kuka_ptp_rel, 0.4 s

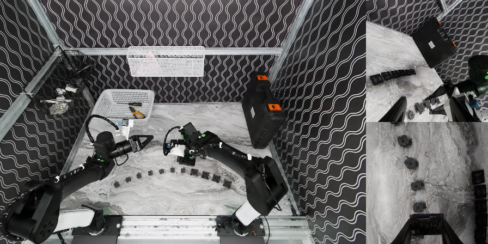R joints 39 91 67 -44 -13 -43, 263 -53 120, 14 39 -91, 99 -14 9, 37. L joints -17 75 30 37 43 -44, 315 95 221, 51 -85 -10, -51 -40 76, 56. Camera -125 -62 879, 63 0 -78, 0 -100 0

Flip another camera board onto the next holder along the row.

R: PTP_REL {A1 3.43, A2 8.07, A3 7.31, A4 -8.69, A5 6.64, A6 1.72}
R: GRIP(31.4)
L: PTP_REL {A1 0.77, A2 -0.96, A3 0.08, A4 -2.86, A5 -1.55, A6 2.41}
L: GRIP(57.4)
